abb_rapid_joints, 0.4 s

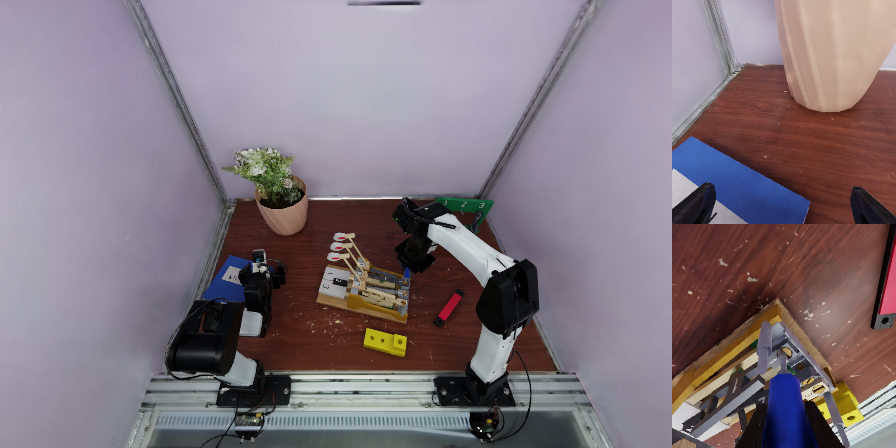R joints 27 107 98 -82 0 76, 307 -152 143, -3 -1 -100, -77 -64 4, 23. L joints -3 87 13 58 -14 1, 358 325 95, 94 19 -28, 17 -98 -8, 86. Camera -123 67 884, 64 1 -77, 0 -100 -1
T_ROB_R: MoveAbsJ [26.8,107.1,97.5,-82.1,0.0,76.2], vmax, fine, tool0;
T_ROB_R: g_MoveTo 22.8;
T_ROB_L: MoveAbsJ [-3.5,86.7,12.7,57.8,-13.7,1.2], vmax, fine, tool0;
T_ROB_L: g_MoveTo 86.2;

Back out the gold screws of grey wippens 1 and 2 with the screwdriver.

T_ROB_R: MoveAbsJ [27.2,106.4,97.0,-81.8,0.5,67.4], vmax, fine, tool0;
T_ROB_R: g_MoveTo 11.7;
